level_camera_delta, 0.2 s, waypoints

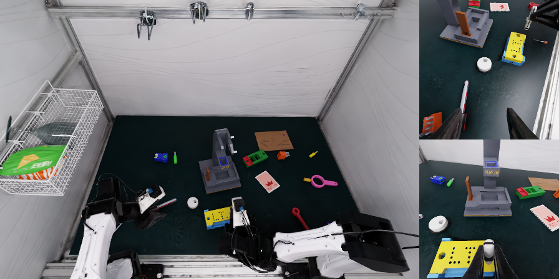R 94 772 310, -17 38 91, 98 -3 20, 11. L -171 754 309, 67 65 37, 49 0 -87, 59. Camera 877, 1 77 64, 100 -1 0

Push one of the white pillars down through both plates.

R503503499510501505489 L500500500500500500501
